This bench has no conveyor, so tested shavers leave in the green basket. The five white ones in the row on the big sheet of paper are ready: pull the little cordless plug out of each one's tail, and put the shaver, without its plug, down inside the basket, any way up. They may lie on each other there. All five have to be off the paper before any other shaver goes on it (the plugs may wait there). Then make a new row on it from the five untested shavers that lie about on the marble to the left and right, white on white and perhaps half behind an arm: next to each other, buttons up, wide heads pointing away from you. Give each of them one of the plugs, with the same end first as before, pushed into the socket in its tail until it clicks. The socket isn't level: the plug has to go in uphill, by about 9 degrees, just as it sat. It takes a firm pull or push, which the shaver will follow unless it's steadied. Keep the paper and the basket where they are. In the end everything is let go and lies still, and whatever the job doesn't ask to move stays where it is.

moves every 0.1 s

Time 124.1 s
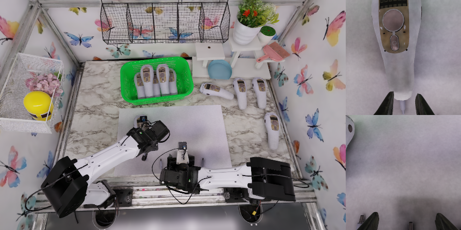C564 R509713303484568572599513509068 L472707315487593534599509513030

R531488499 L509487493518497498491
R530489499499498497500 L502483505516494498495
R532491499498497496500 L497481514514493497500
R542492502497498495500 L496480516513493498500
R533491500498497496500 L496481514512495498500
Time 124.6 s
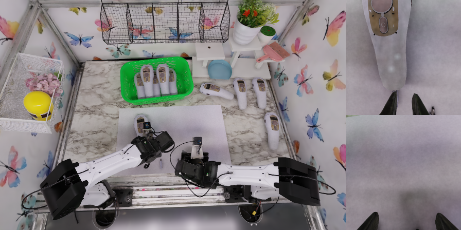C564 R526711306487572569599514504068 L476708310488591539599508512022

R531491500498496496500 L503485503515496499500
R533493500497496495500 L510488492518498498500
R542494502496497494500 L516493481520499499500
R531494500497496494500 L511494488517497499500
R531495500497495494500 L510496491517495498500
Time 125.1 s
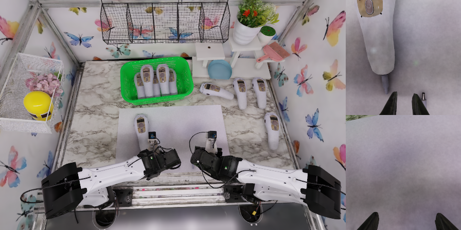C564 R539708310490575566599514499068 L481709302491587549599507508022

R534497500496495494500 L511501490518495498500
R542497502495496494500 L514507483519497499500
R530496499496494494500 L511504490516497498500
R528497499496493494500 L511502492517496496500
R531499499495492493500 L514501490518496495500
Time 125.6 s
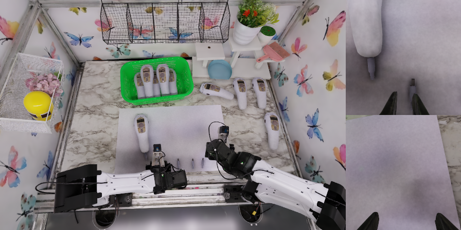C564 R553707314493579561599512496068 L487714294491580560600505508022

R540498502494494494500 L518505483519498496500
R527498499495493495500 L514501489516498497500
R524499498494491495500 L510492501513496495500
R525500498493490495500 L509484508511496493500
R535497502494492495500 L507483510509497495500
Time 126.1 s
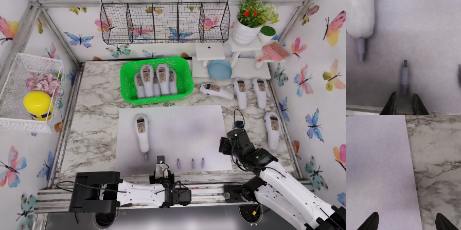C564 R570707317498583555599509490068 L490719287491574566600504509022

R522495501496491496500 L505485509508498497500
R518493502496489497500 L505486509508499498500
R520491506497489498500 L505486509508500498500
R531488511497492498500 L503488508507500499500
R519487510499490498500 L500491506505500500500
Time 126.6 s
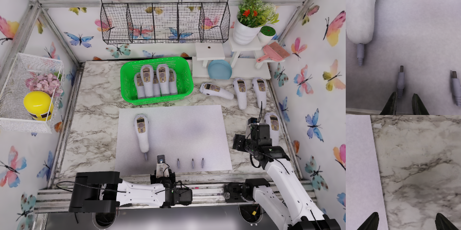C564 R586708319502587548599507485068 L492716289492571570599501510022

R517487510498488498500 L500494503
R519487511498489498500 L500496501
R530487513497492497500
R520487512499491497500
R520487512499491497500
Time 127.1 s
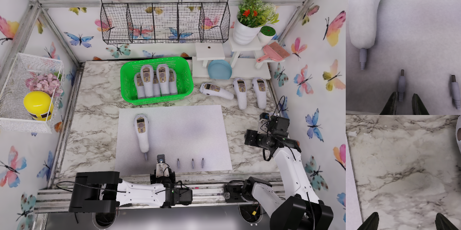C564 R598707323502590543599505485068 L491715290492569572599502510022

R523488513498491498500
R532488515496494498500
R522488513498493498500
R521489512498492498500
R524489511497493498500
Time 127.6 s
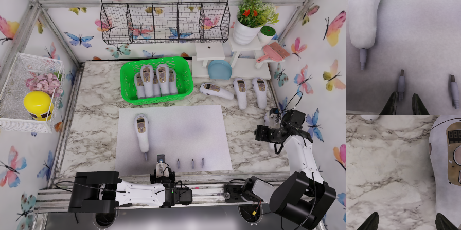C564 R611706327502592539599504485068 L492715290492569572599501510022

R530490514496494498500
R522490513497494498500
R516491511497494498500
R512491508497494499500
R513491508497495499500
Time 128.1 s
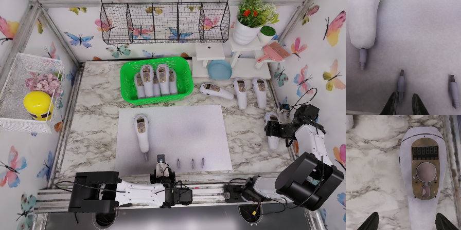C564 R622705330503594535599502484068 L492715290492569572599501510022

R511492508498495499500
R506492507498495499500
R503493507498495499500
R502492507498495499500
R502492506498495499500
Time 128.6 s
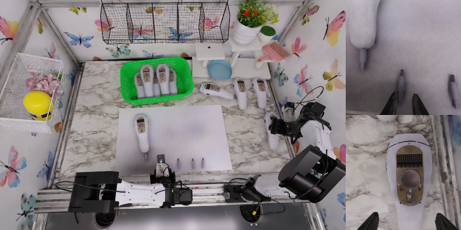C564 R628705332504594533599502484068 L492715290492569572599501510022

R503493506498496499500
R503493506498496499500
R500493505498496499500
R497493504499495499500
R495493503499495499500
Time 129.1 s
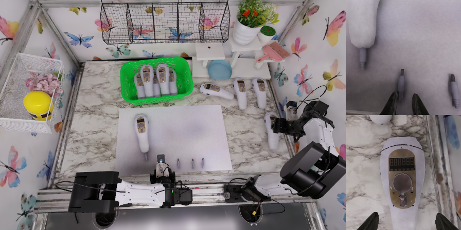C564 R631705333504595532599502483068 L492715290492569572599501510022

R495493504499496499500
R494493504499496499500
R494493504499496499500
R496494504499496499500
R496497502499497499500
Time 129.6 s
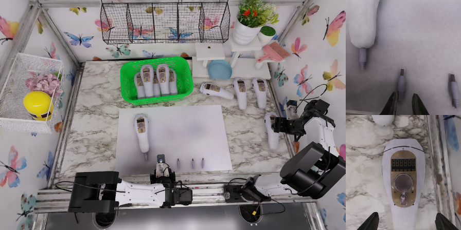C564 R630703333503595531599501486068 L492715290492569572599501510022

R497499501
hold
hold
hold
hold
R500513500499500500500 L497508508
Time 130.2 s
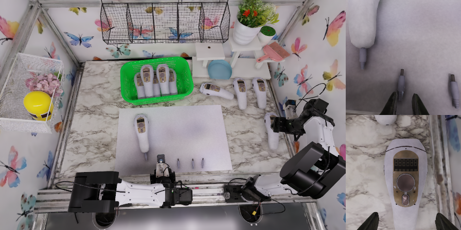C564 R630703333503595531599501487068 L492715290492569572599501510021

R500523500497500501500 L494514514500501500500
R499529500497500501500 L492517515
R499531499496500501500 L493517510500503502500
R499527499 L498514505500503501500
R501522500499500500500 L499513502500503501500
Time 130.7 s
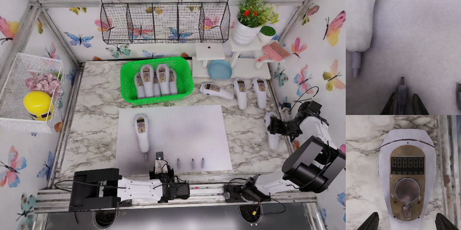C564 R630711333502596527599501487068 L491719294494570571600499510021

R500520500 L497513502
R500517500499500500500 L494513502500501503500
R500514499 L493512502500501504500
R499513498 L492512501500501505500
R498514498498500500500 L491511501500501505500
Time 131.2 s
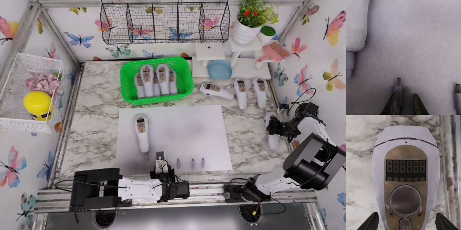C564 R630715334503596527599500487068 L492720294496570571600497509021

R498516497 L491511501500501505500
R498516497 L491511501500501505500
R498513497498501501493 L491510501500500505493
R498510497499501501493 L492510500500500504493
R498508497 L493510499499500503500
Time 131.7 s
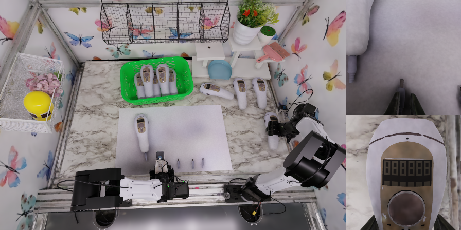C564 R630717334503597525599500488063 L491720295495567574600499508015

R498507497 L495509497497500502500
R498507497 L496509496496500502500
R498507497 L497508496496500501500
R498506497499501501460 L497508496496500501484
R499504498499501501460 L500504497497500500484
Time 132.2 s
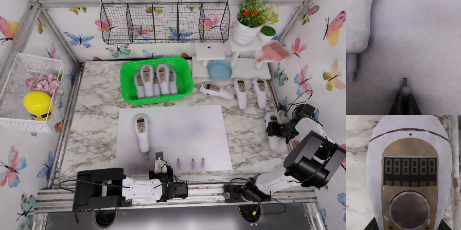C564 R630718334503597525599500488057 L490722295494568573600500508010

R500503499499501501460 L499501498498500501491
R499503499499501501460 L499501498498500501491
R499503499499500501460 L499501498498500501491
R500503498 L499501498
R499502499 L499501498
R499502499 L499501498
R499502499 L499501498
R500502499 L499501498
R499502499 L499501498
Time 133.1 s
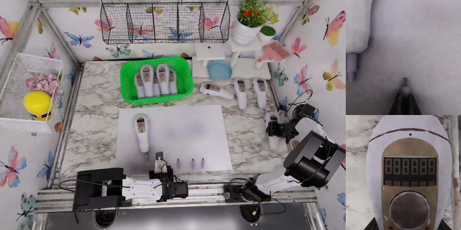C564 R630718334503597525599500488057 L490722295494568573600500508010

R499502499 L499501498
R499502499
R499502499
R500502499
R500502499
R500502499
R499502499
R502486503502500499490
R505471508505500497490
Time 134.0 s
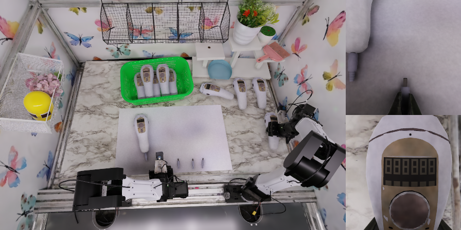C564 R630718334503597525599500488057 L490722295494569572600500508009

R503463509505500497490
R501456511507500496490
R487456512508499495490
R473457512508498495490
R476463510508498496490
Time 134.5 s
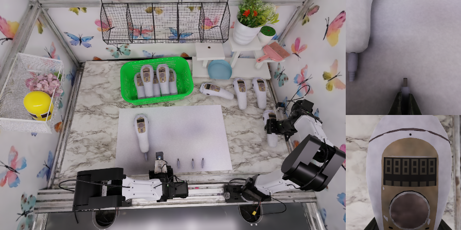C564 R624712335503597525600500490057 L490722295494569572600501508009

R472472506506499498490
R468480502505500499490
R461482501505500499490
R469479503506500498490
R472478505507501498490
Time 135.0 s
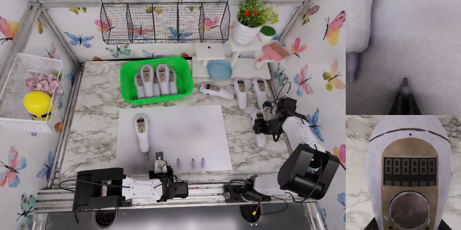C564 R609711334500597524600501494057 L490722295493569572600501508009

R471479506507502498490
R463482505507501498490
R471481506507501498490
R472481506507502499490
R470481507508503499490
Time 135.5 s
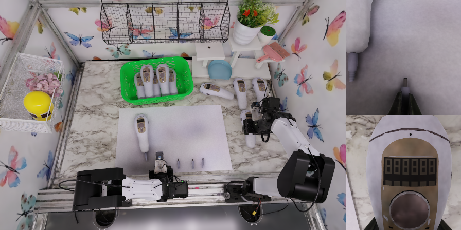C564 R596711333500597523600501496057 L490722295493569572600501508009

R462482506507502499490
R470482506508501499490
R472481507508502500490
R471482506508503499490
R463482506508502499490
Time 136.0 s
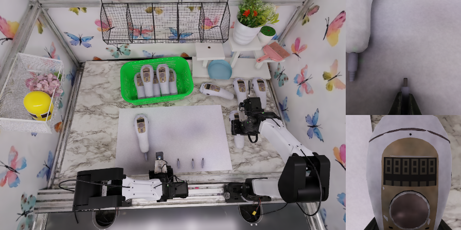C564 R581711333500597522600501499057 L490722295493569572600501508009

R470482506508502500490
R472482507508503501490
R471482508507504500490
R462482508507502500490
R469482510507502501490
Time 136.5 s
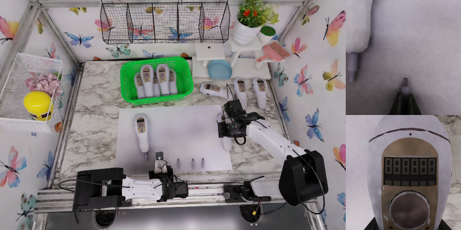C564 R568711330499598522600500501057 L490722295493569572600501508009

R470481513508503501490
R467479515508503501490
R459479515508502501490
R466479514508502502490
R468479513508503502490
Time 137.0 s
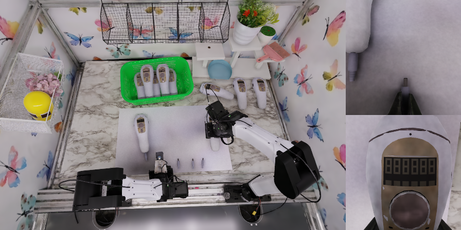C564 R552712329499598521600500504057 L490722295493569572600501508009

R466479513508503502490
R458479514508501501490
R465479513507501502490
R466479512507502502490
R465479512507502502490
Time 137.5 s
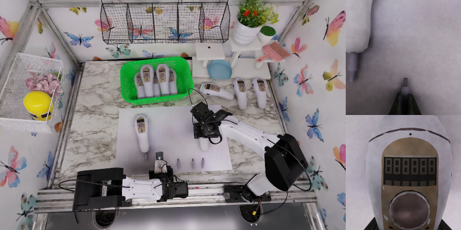C564 R539712329499598521600500505057 L490722295493569572600501508009

R458479512507501502490
R465479510507501502490
R466478510507501502490
R465478510507502502490
R457478511507501502490
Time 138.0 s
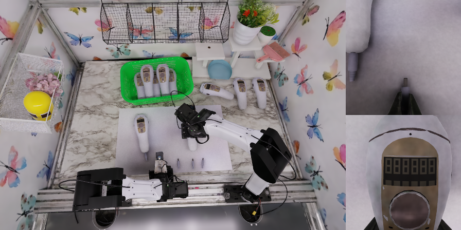C564 R524711329499598522600500507057 L490722295493569572600501508009

R465479510506501502490
R466479509506501502490
R465479509506501502490
R458479510506500502490
R465479508506500502490
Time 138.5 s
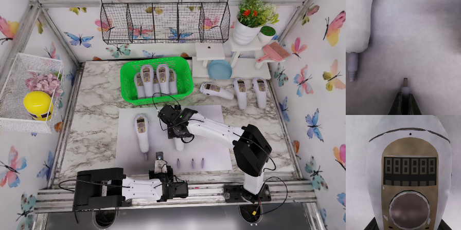C564 R508712329498598522600500509057 L490722295493569572600501508009

R466479507506500502490
R466480507506500501490
R459481508506500501490
R467481507506500502490
R472485505505500501490
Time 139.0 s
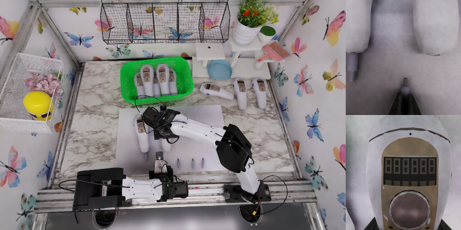C564 R494713329497597522599501511057 L490722295493569572600501508009

R477486506504500501490
R478487508505500501490
R482491507505500501490
R489493505505500501490
R492493506505500501490
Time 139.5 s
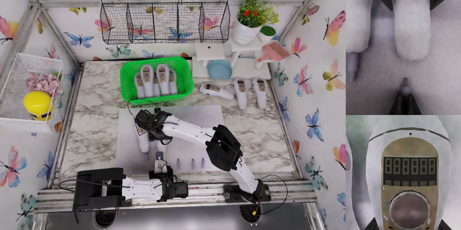C564 R489717328499598521599499512057 L490722295493569572600501508009

R493492507505500502490
R493494507505500502490
R493497507505500502490
R494500506504500501490
R496502505503500501490
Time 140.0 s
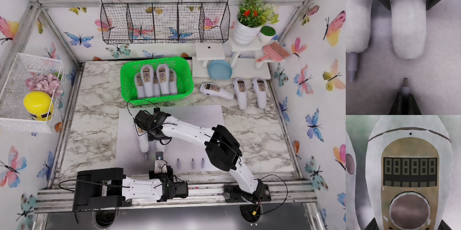C564 R487717329498597523599499511057 L490722295493569572600501508009

R497504504
R498503504
R498503504
R498503504
R498503504
R498503504
R498503504
R498503503
R498503503
R498503503
R498503503
R498503503
R498503503
R498503504
R499502502 L501499504504500500491
R499502501501500500490 L502498507506500500491
R499501501 L502497510509500500491
R500501500500500500490 L503497512510500501491
L504496514513500501491
L504495516514499500491
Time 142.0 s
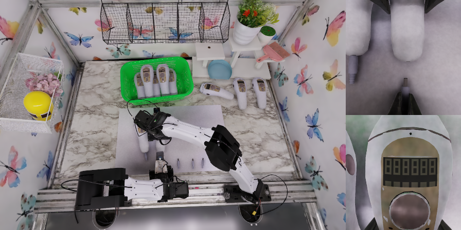C564 R487718329498597523599499511057 L490722296492566575600502508009

L505494517514499499491
L505494514512499498491
L505495512510499498491
L505495511509499498491
L505495510508499497491
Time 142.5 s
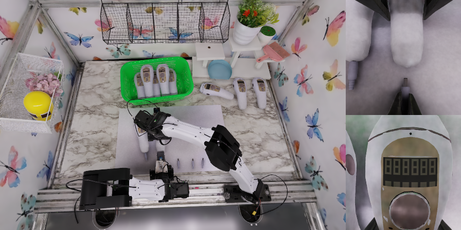C564 R487718329498597523599499511057 L490722297491562578600504508009

L505495509507499497491
L505495509507499497491
L505495509507499497491
L505495508507500497491
L504495507506500497491
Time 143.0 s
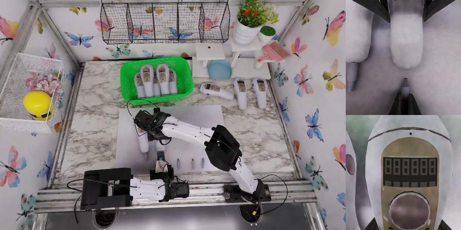C564 R487718329498597523599499511057 L490722298491561579600504508009

L504495507506500497491
L504495507505500497491
L504496506505500498491
L503496504504500499491
L502496503504500499491
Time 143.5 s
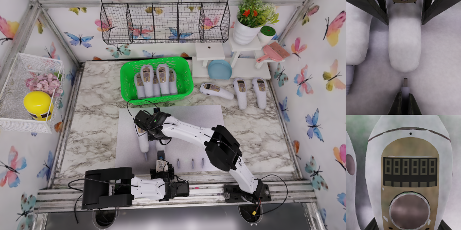C564 R487718329498597523599499511057 L491722299492559580600502509009

L501496502
L501496501
L501496501
L501496501
L501496501
L501496501
L500496501
L500497502
L500497501
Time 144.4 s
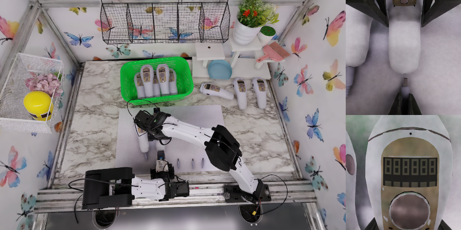C564 R487718329498597523599499511057 L491721299492558581600501509009

L500498501
hold
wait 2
L500498501500503505491
L500497502501507510491
L500498502501506509491
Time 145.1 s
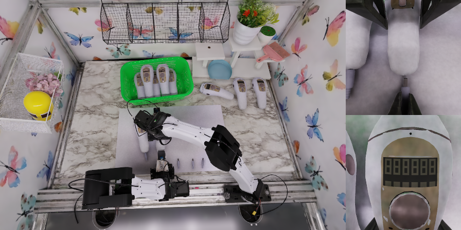C564 R487718329498597523599499511057 L491721300492557582600503507009

L500498502501505507491
L500499502501503504491
L499499502500501503491
L499500503
L498500503
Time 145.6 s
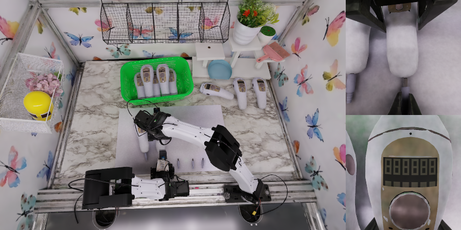C564 R487718329498597523599499511057 L490720300492556583600508504009

L498501503
L498501503499499501491
L498502503
L497503503498498500491
L497503503
